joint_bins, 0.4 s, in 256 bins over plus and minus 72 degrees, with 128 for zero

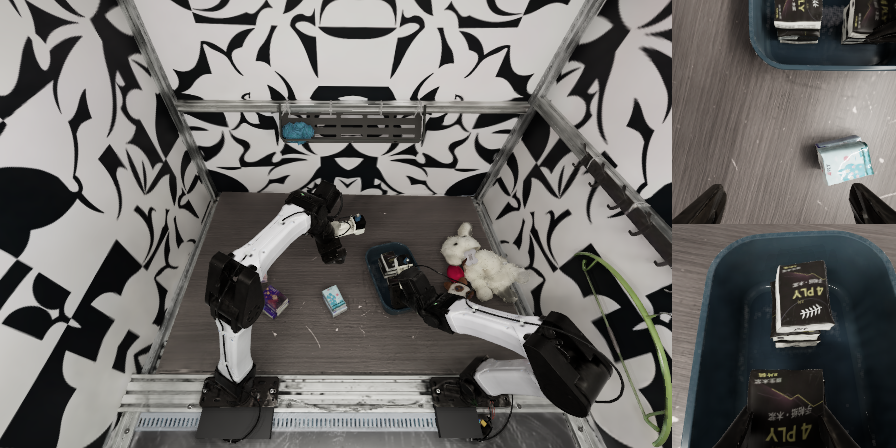R joints 38 76 29 -2 16 19, 285 -143 72, 66 17 -73, 23 -97 -2, 37. L joints -30 111 104 -67 15 43, 351 52 183, 10 -36 -93, -96 -27 0, 80. Camera -124 64 897, 62 -1 -78, 0 -100 1

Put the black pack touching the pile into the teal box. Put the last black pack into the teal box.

128 130 126 131 128 128 195 128 128 128 128 128 128 239
